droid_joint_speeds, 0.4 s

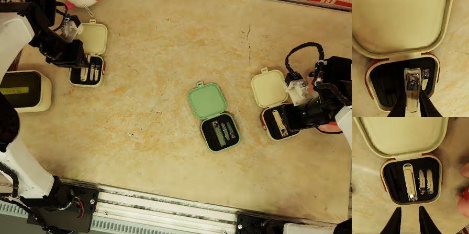R joints 0 102 74 -63 1 -20, 317 -307 81, -2 0 -100, 33 -94 0, 23. L joints 9 123 95 -64 15 6, 399 331 51, 0 -25 -97, 6 -97 25, 17. Camera 153 -4 750, 18 3 -98, 16 -99 0

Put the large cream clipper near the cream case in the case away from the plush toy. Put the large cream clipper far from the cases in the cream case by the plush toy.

[0.00, 0.00, 0.01, -0.01, 0.00, 0.00, 0.75, 0.05, -0.01, -0.10, 0.08, 0.00, 0.00, 0.99]
